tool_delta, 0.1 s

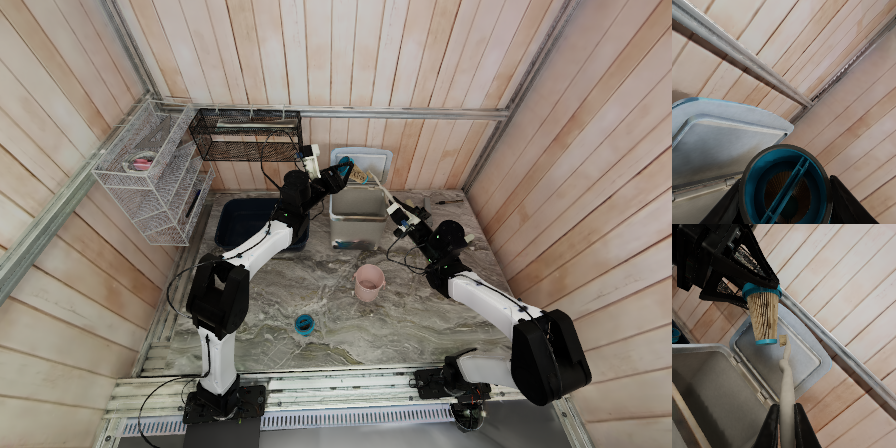R 179 552 515, -52 -13 85, 68 -67 31, 9. L 39 514 610, 68 -13 73, 46 -69 -56, 56. Camera 865, 2 79 62, 100 -3 0

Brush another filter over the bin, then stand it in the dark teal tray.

R499513498494499495491 L498498497499497498459
